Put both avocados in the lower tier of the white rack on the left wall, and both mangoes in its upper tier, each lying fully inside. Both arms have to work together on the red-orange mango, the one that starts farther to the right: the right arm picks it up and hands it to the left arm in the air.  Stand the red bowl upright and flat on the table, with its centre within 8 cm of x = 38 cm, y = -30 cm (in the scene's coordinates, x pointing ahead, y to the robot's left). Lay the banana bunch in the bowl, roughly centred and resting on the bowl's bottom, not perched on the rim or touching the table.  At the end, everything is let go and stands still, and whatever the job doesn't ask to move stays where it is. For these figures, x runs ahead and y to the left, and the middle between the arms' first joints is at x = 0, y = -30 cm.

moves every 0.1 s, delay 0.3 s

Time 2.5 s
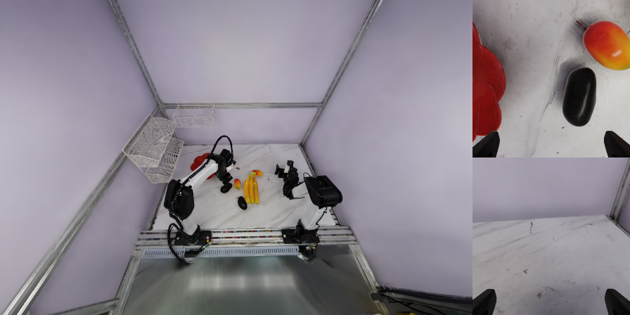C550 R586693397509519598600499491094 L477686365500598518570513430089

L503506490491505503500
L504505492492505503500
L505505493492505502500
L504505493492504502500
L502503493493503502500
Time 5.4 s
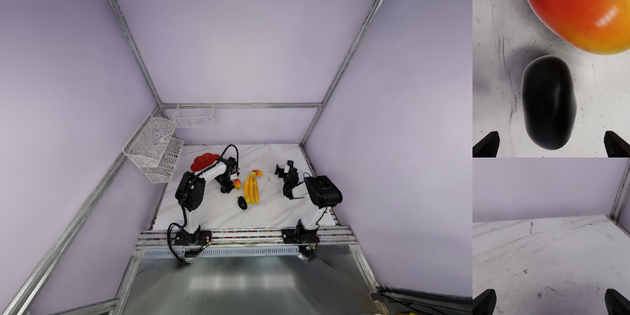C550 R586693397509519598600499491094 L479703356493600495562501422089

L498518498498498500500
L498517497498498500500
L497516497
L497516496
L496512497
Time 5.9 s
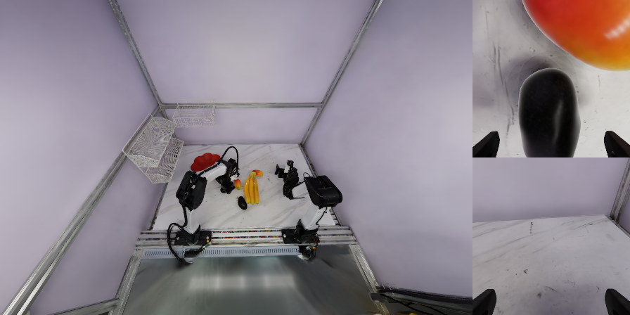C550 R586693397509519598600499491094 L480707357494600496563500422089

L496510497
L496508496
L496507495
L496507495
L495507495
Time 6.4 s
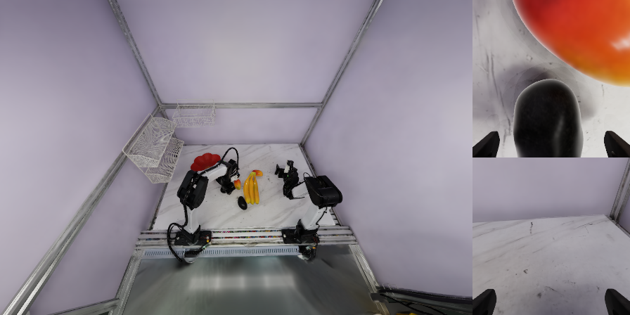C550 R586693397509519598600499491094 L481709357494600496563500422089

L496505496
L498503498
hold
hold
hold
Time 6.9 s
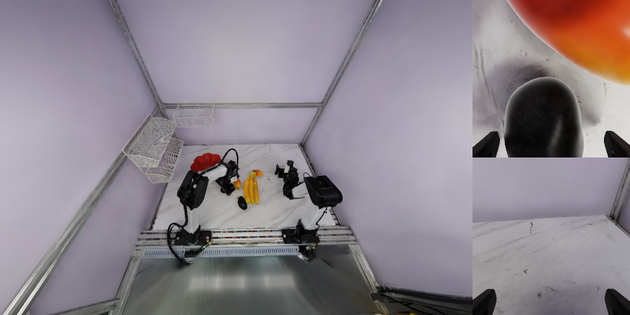C550 R586693397509519598600499491094 L480711356494600494563499423089

hold
L499500499500499499460
L499500499500499499460
L500499500500500500460
L500498501500500500460
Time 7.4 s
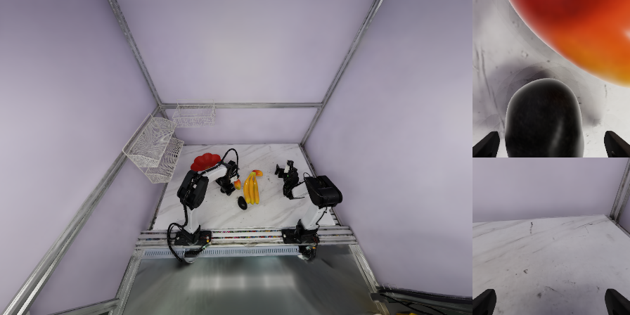C550 R586693397509519598600499491094 L480711356494600495564500423080

L500497501500500500460
L500497501500500500460
L500497501500500500460
L500497501500500500460
L499490502501500501490
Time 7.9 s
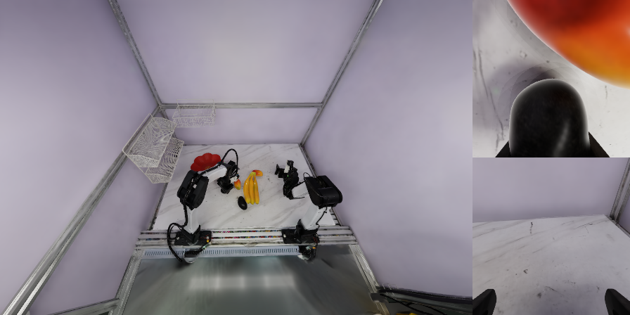C550 R586693397509519598600499491094 L480711356494600494564499423048

L498483502502501502490
L493473505505502505490
L490465508508503507490
L483458512511505511490
L477454516513506514490
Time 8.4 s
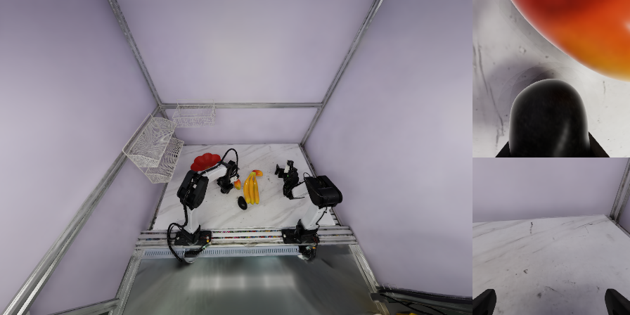C550 R586693397509519598600499491094 L480710356494600493564499423048

L470456519514507517490
L465459520513508519490
L462462521513509521490
L459462523513509522490
L458462524513509522490
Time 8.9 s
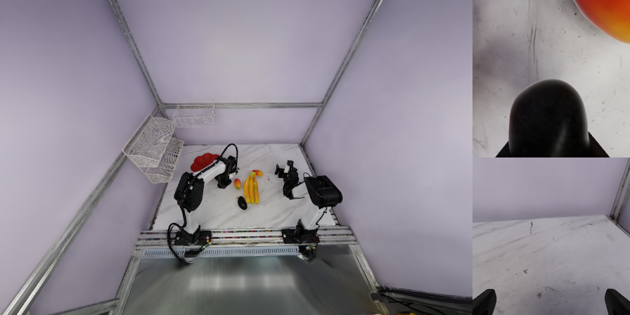C550 R586693397509519598600499491094 L474698360482598504560514422048

L458460525514509522490
L459459526514508522490
L459459527514508523490
L460458527513507523490
L460457527513506524490
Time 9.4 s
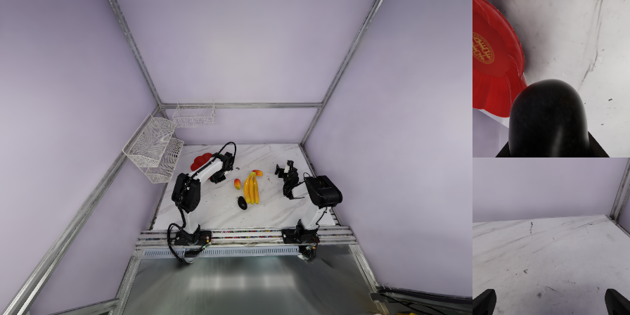C550 R586693397509519598600499491094 L461689367461591516548535419048

L461455528514505524490
L461453528515505525490
L462451528515503525490
L463449528516502525490
L464448528516501525490
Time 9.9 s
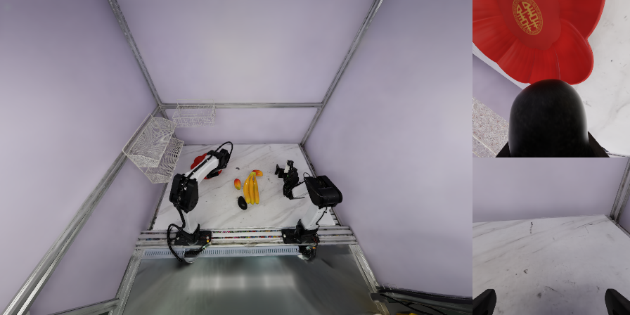C550 R586693397509519598600499491094 L447681374441577526532551420048

L464448527515500526490
L462447525513498526490
L461447524511497526490
L462452521508496525490
L466460517505495523490
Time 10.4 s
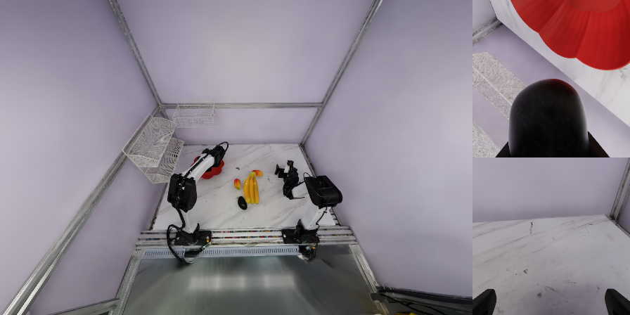C550 R586693397509519598600499491094 L434670382425557533515564424048

L472467514503495520490
L482475512503497515490
L485479509502497513490
L486480508502497512490
L485481507501496511490
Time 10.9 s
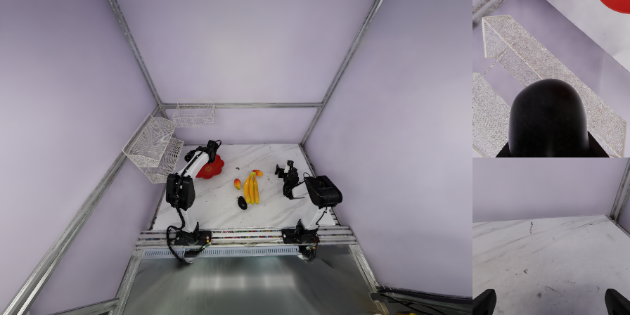C550 R586693397509519598600499491094 L421660387413539531504567426048

L486482507502496511490
L488482507502496510490
L489483506502496510490
L489483506502496509490
L489483505502496509490
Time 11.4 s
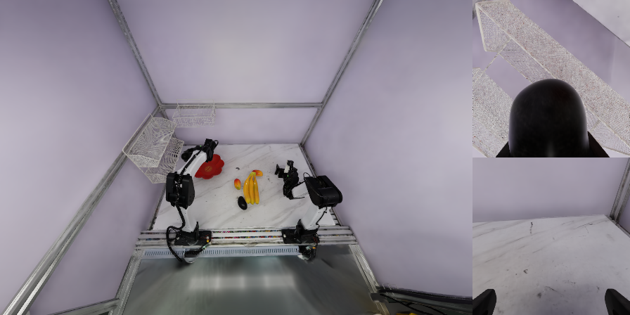C550 R586693397509519598600499491094 L416658388410533528500565424048

L492484504503497508490
L495485504504498507490
L497486504504498506490
L497487504505498506490
L497487503505498506490
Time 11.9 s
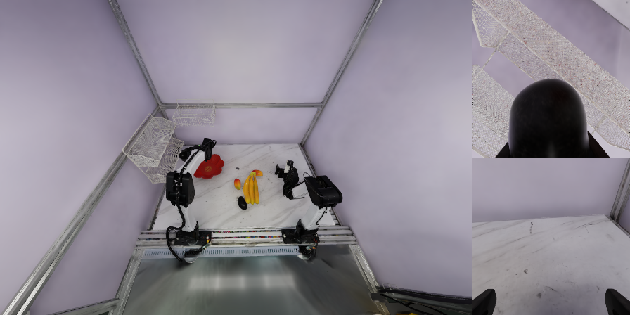C550 R586693397509519598600499491094 L413657389408530525499562422048

L498487503505498506490
L498489502504498505490
L498492501503498503490
L499495501
L500497501
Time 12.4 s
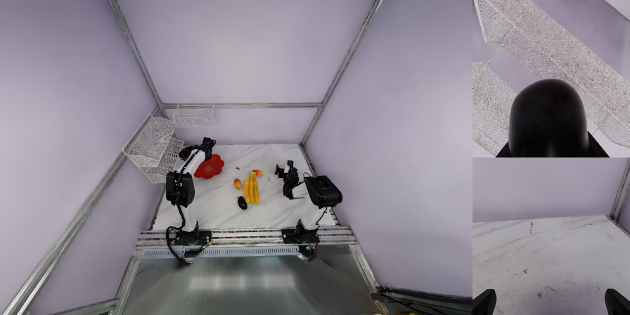C550 R586693397509519598600499491094 L412655390407527525497564423048

hold
hold
hold
hold
hold
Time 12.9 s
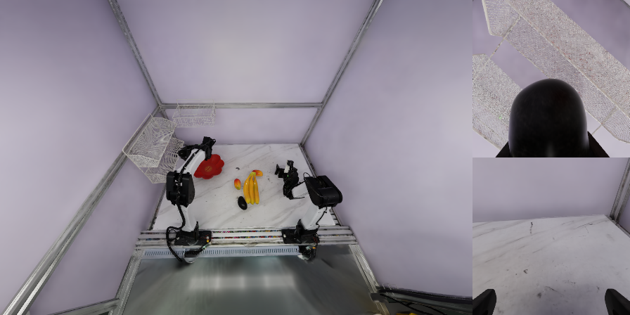C550 R586693397509519598600499491094 L412653390406524525497565424048

hold
hold
hold
hold
hold
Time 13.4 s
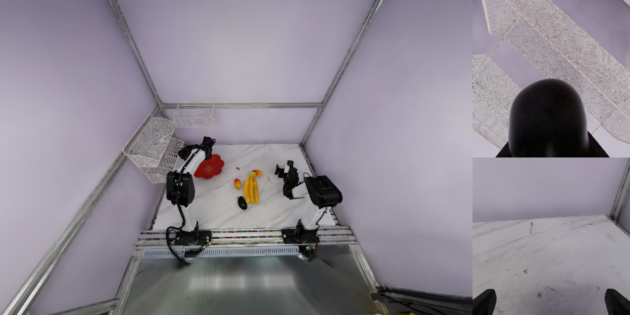C550 R586693397509519598600499491094 L412653390406524525497566425048

L499499504494501501490
L497498509488501503490
L490496511481500505490
L484496509475499507490
L472498504472496507490
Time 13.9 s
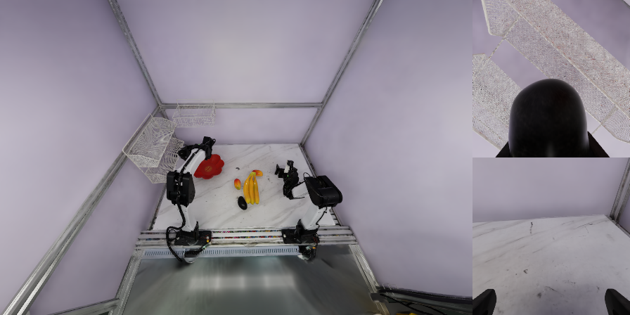C550 R586693397509519598600499491094 L412653391406524524497564424048

L465499500471495506490
L464501497474495505490
L468503495477496504490
L475504496480498503490
L478504499483499501490
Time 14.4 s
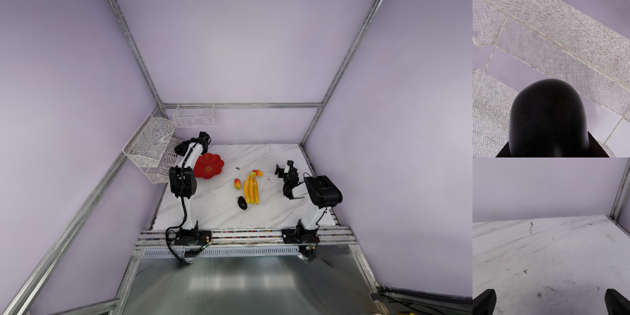C550 R586693397509519598600499491094 L403652396404524514498545411048

L479506500484499500490
L478508502485499498490
L478513503485500495490
L480517504484502492490
L483523506483504486490
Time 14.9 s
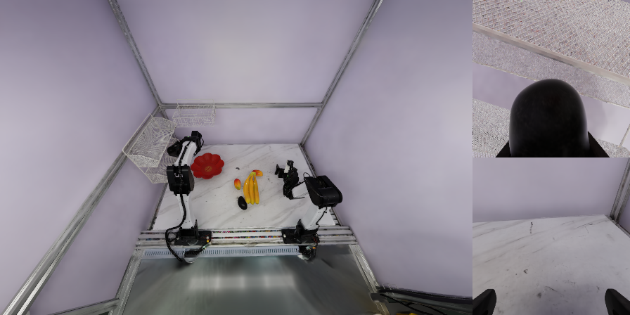C550 R586693397509519598600499491094 L392653395403524504503527404048

L487527509483506482490
L494523507487506485490
L498526506488508483490
L502526505489508483490
L501526507490508482490
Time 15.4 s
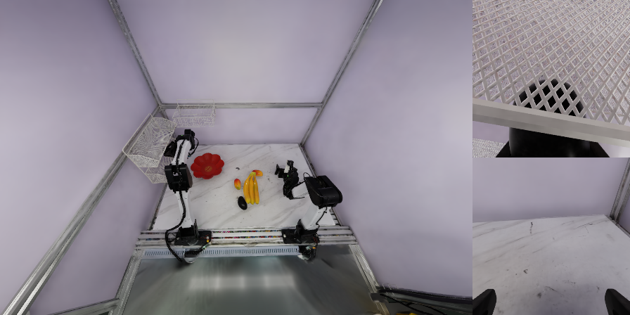C550 R586693397509519598600499491094 L383658397406534500505514401048

L501522506492507485490
L502521504493506486490
L503519503494506487490
L503518504495506487490
L503518503495506487490
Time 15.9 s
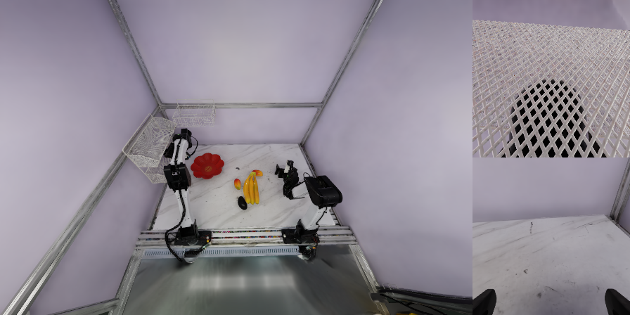C550 R586693397509519598600499491094 L381664399412548501502505400048

L502518503495505487490
L503517503495505488490
L504514503496505490490
L505512501496504492490
L505509501497504494490
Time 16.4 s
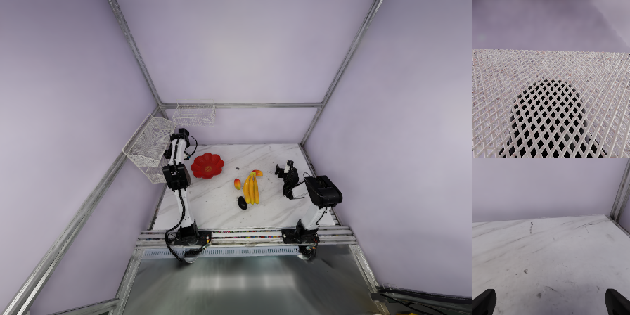C550 R586693397509519598600499491094 L381668400419558503499503400048

L504507501497503496490
L503507501497503496490
L503507501497503497490
L503506501498503497490
L502505500498502498490
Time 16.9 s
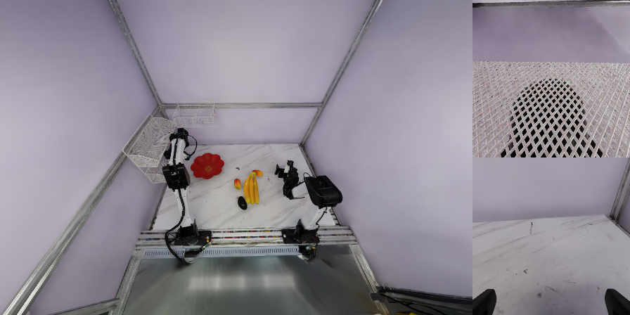C550 R586693397509519598600499491094 L381669400422562503498502400048

L502504500
L502503500
L502503500
L502503500
L502503500
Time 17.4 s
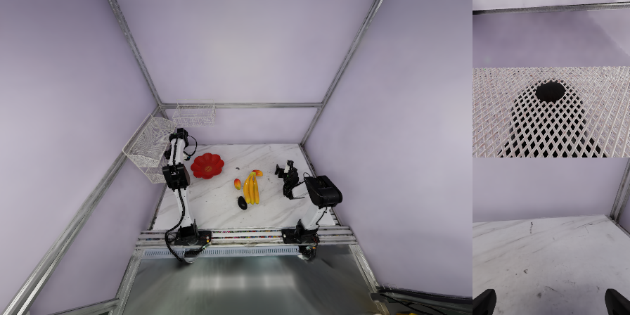C550 R586693397509519598600499491094 L381670400423564503496500400048

L502503500
L501503499
L501503499
L501502499
hold
L502499500
L502499500
hold
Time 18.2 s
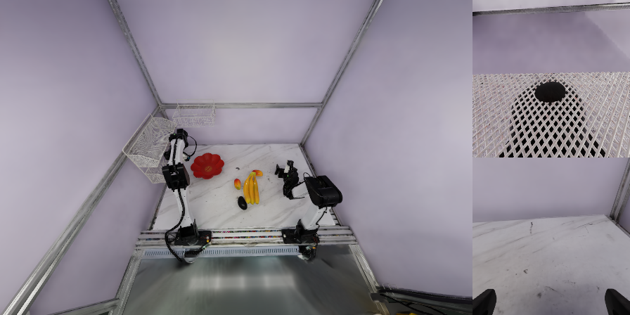C550 R586693397509519598600499491094 L380671400423564502496499400048

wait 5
R500500500500500500490 L501499500500500500515
R500500500500500500490 L501499500500500500515
R500500500500500500494 L501498500500500500514
L499496500
L498488498501499506500
L499480498501499510500
L505472497502499514500
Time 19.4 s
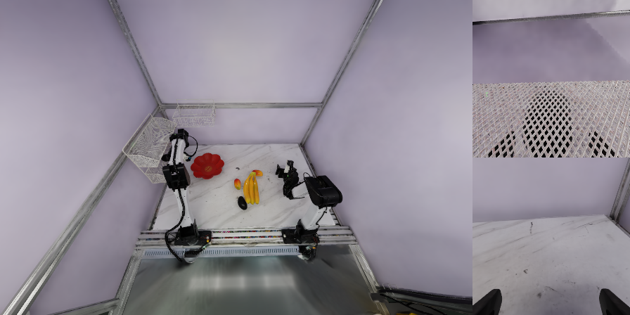C550 R586693397509519598600499491085 L382672400425566503495499400061

L510462497504498518500
L517456494507497519500
L521451491510496519500
R498500500499498499500 L526453486513496515500
R496500500497495498500 L528458484515495512500
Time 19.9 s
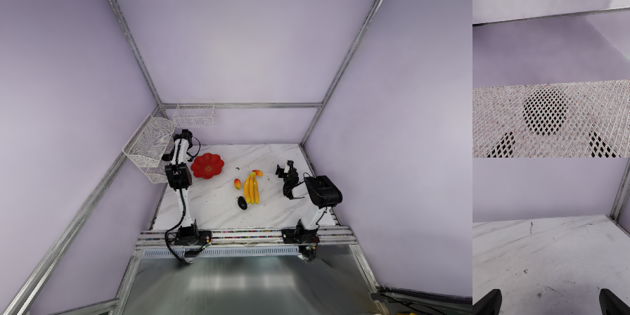C550 R586693397509519598600499491084 L387670401420560504492496400062

R493500500495492496500 L530467482517494507500
R492498500494489495500 L531475483519493503500
R490496501494487494500 L531485481520491498500
R488496502493485493500 L531490480521490494500
R486497502493484493500 L530495480522488490500
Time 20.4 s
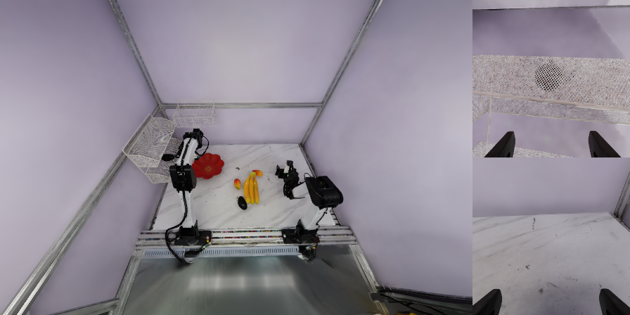C550 R585694397505522597600498495084 L402661399415552510492507401062

R485497501493484493500 L531499480522487486500
R485499500492483493500 L531503482522485484500
R486499499492483493500 L531506482521484482500
R486498499492483494500 L530508484520483481500
R486498498493483494500 L529509484518483481500
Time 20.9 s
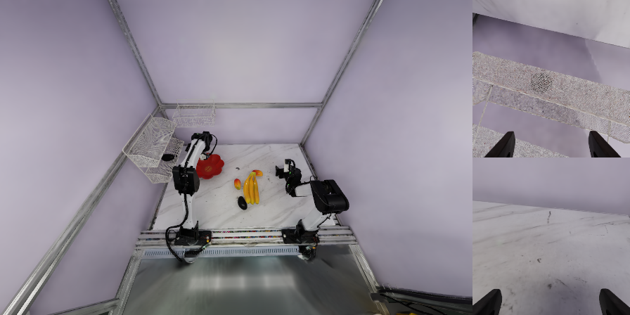C550 R582693396491530595599491512084 L416662393420558514503527404062

R485499497492483494500 L529509486518482481500
R486499497493482494500 L529509486517481480500
R486498496493482494500 L530508488516480480500
R486497495493482494500 L530508488515480480500
R485497494493482495500 L532508488514479481500
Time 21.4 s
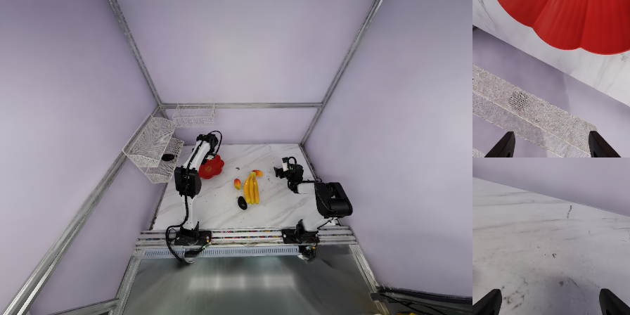C550 R578693396477540589594486531084 L429669388432572513527541413062

R485496493493482495500 L533507487513479481500
R486497493493482495500 L535506489513477481500
R486498492492482496500 L535506488512477481500
R486498491492481496500 L536505488510475481500
R486499490492481496500 L536505487509475482500
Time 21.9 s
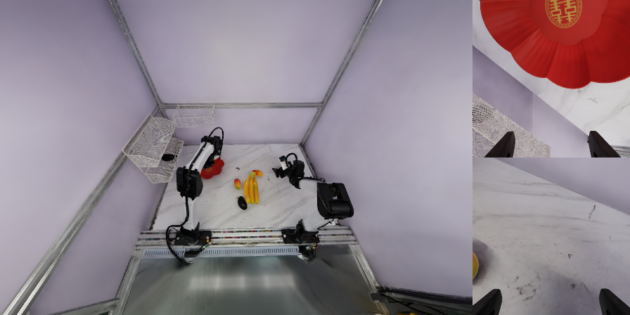C550 R574693396463548580585483549084 L442675384448585510555542428062

R486502488491481496500 L537503488508474482500
R485506487490481497500 L537504488507474483500
R485509487489481497500 L538504487505474483500
R485511486489481498500 L538504487503473484500
R485511485489481498500 L538504488502473484500
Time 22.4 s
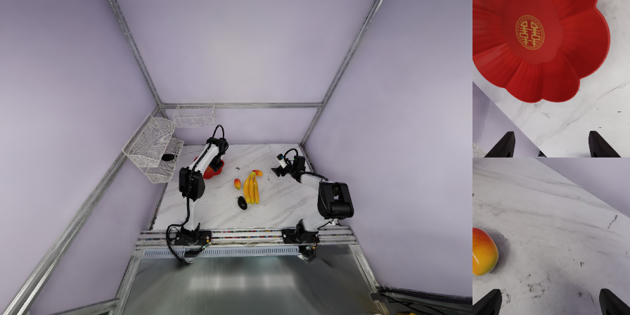C550 R570690395452555569573481566084 L457679380465593506579533449062

R485510484489481498500 L538504489500473484500
R484509485489481499500 L539505490499473485500
R482509484489481499500 L540507491498472485500
R481511483488480500500 L541509493496472486500
R480512482488480500500 L543512495495472486500
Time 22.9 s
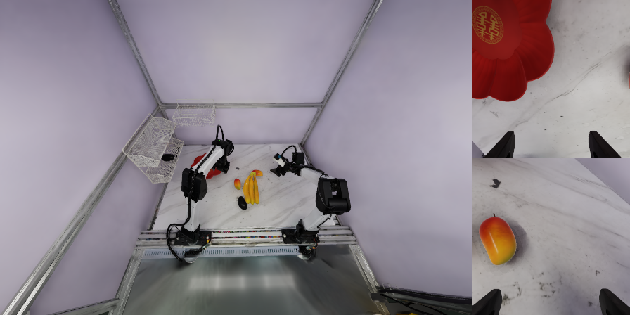C550 R566691394443562554557483580084 L472682374483598501595517475062

R478513482488481500500 L540514498494474488500
R479513482488483501500 L536514499495477489500
R481512483489485501500 L531512501496481491500
R486509484491489502500 L521507503498486494500
R487509485491490503500 L517509503498489496500
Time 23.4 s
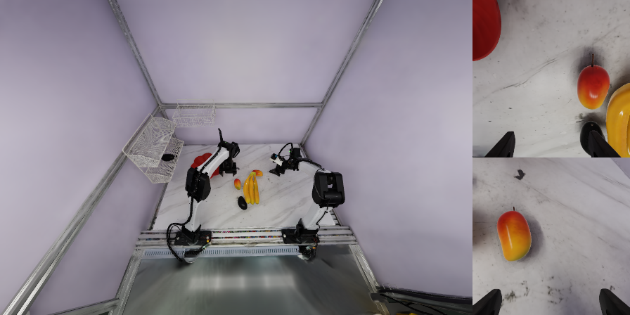C550 R562693393438568538540486591084 L487686369499600491600501504062

R487508486492491503500 L514510503498490497500
R487507488492492503500 L513511503497491497500
R487507488492493503500 L511512502497492498500
R488506488492493503500 L510512502497493498500
R488506489492493503500 L509512502497494499500
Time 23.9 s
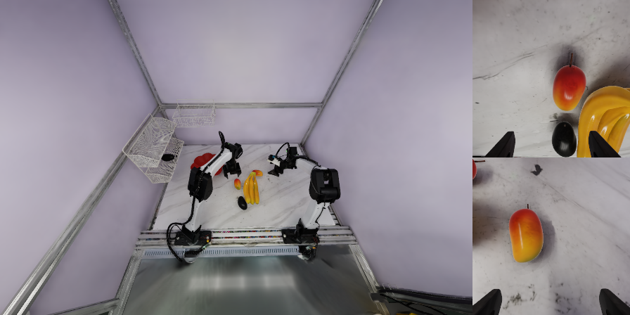C550 R559696393435571528530489595084 L494688369508599489598495519062

R488506488492494503500 L509512501497495499500
R489506488492494504500 L508513500497495499500
R490504488492495504500 L505511501498496499500
R492503489492496504500 L503509501498497500500
R492502488493497504500 L501507502
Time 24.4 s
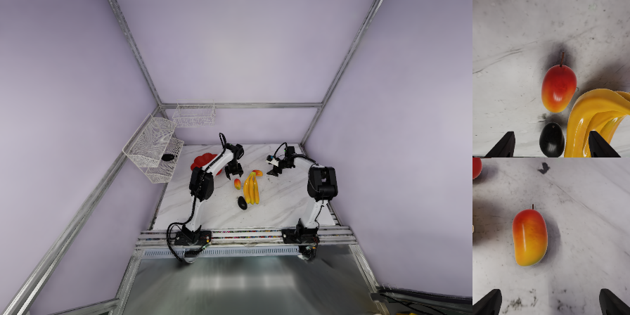C550 R557697392435572524525491596084 L498690368511599487596492526062

R492502488493497504500 L501506502
R492503488493497504500 L500506502
R493503489494497503500 L500506502
R496502492495498502500 L500505502
R498500495497499501500 L500503502
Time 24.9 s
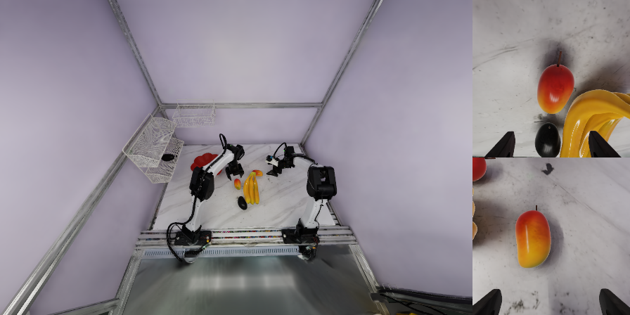C550 R556698392434572521523493597084 L499691368512598486596492528062

L500500502
L500498502
L500498502
L500498502
L500498502
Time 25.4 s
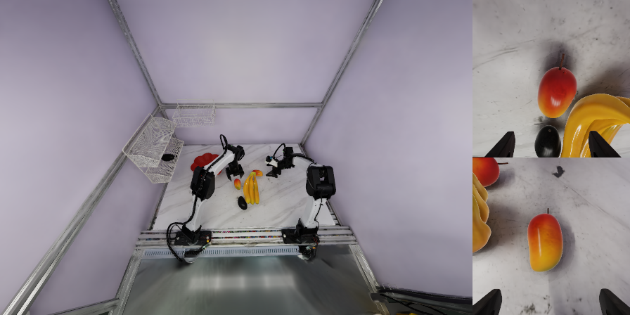C550 R555698389431571516521498598084 L499693368512598485596493529062

L501498502
L501498501
hold
hold
hold
R496503500 L499496504505502500500
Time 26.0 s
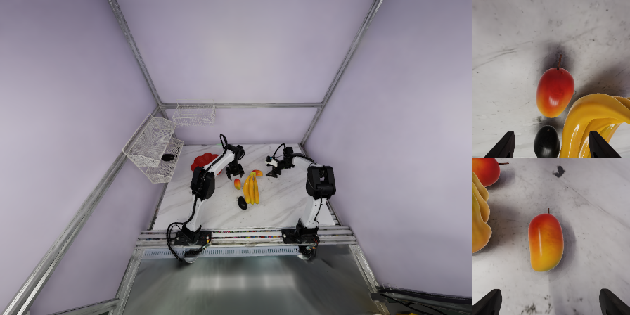C550 R555698389431571516521499598084 L499692369512598486596492529062

R492506500500500499500 L499491508510504500500
R486511500499500498500 L500495512516508500500
R482516499497500498500 L500499512520511500500
R482523499496501497500 L501510507518512501500
R483526501497502496500 L505518505515511500500
R486526503498502496500 L507523504512508500500
R489524503498503496500 L506523503509506500500
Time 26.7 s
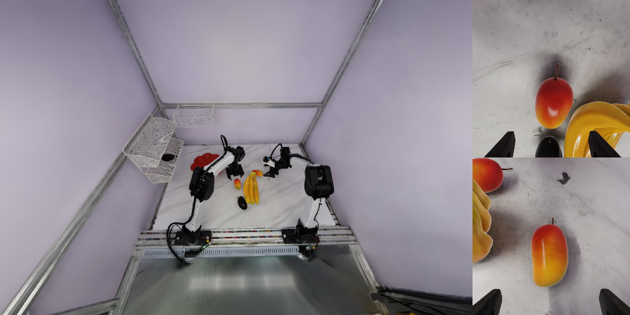C550 R549699389431571514518498598084 L499695370511599493597491523062

R493523503498503496500 L505517503508505500500
R498517502498503496500 L504508505507504499500
R499515501498503496500 L502507502506503500500
R499514501499503496500 L501508500505503500500
R498514502499503497500 L500510498504503501500
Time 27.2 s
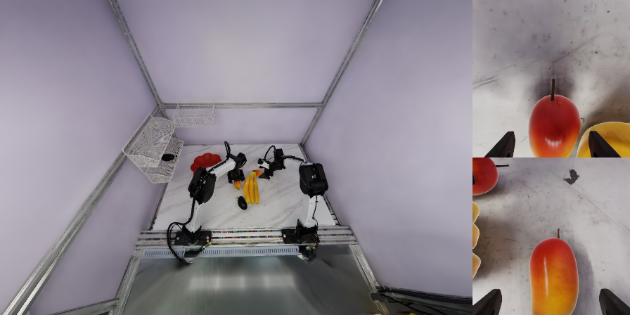C550 R542706390432572511517500599084 L501705369510599499598490516062

R498514502499502497500 L500508498503503501500
R499514501499502497500 L500507499504503501500
R500513501499503497500 L500508498503503501500
R499511502499503497500 L499510496502503502500
R500510502499502497500 L499508497502502501500
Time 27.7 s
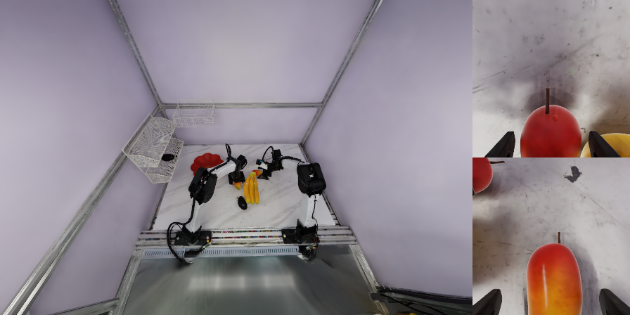C550 R540709390432573511517501599084 L502709369511599501598489514062

R501511501499502497500 L498507498502502501500
R503509501500502497500 L497506498502502502500
R503506502500502497500 L497504498502502502500
R503505502500503497500 L497503498502502502500
R503505502500502497500 L497504498501502502500
